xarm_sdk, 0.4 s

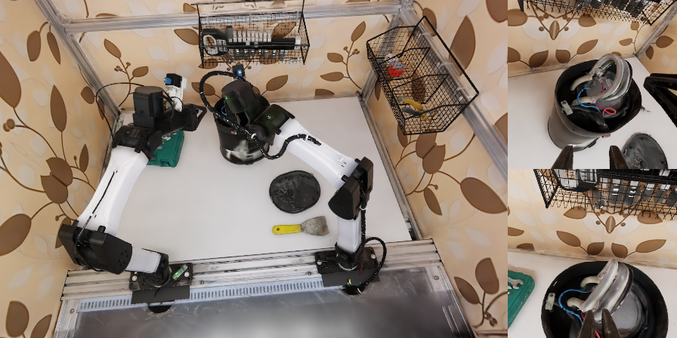R 427 6 350, 90 14 -42, 15 -99 -1, 6. L 388 126 351, 69 -57 -45, -46 -82 33, 27. Camera -190 -1 956, 52 -2 -86, -8 -100 -2
right.set_servo_cartesian([426.9, 6.1, 349.9, -178.8, -64.9, 7.5])
right.set_gripper_position(50)
left.set_servo_cartesian([388.2, 126.1, 351.3, 143.5, -56.2, 2.4])
left.set_gripper_position(243)

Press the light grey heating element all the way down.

right.set_servo_cartesian([428.9, 6.3, 348.9, -179.9, -64.9, 7.3])
left.set_servo_cartesian([368.0, 159.9, 341.2, 168.2, -58.0, -15.0])
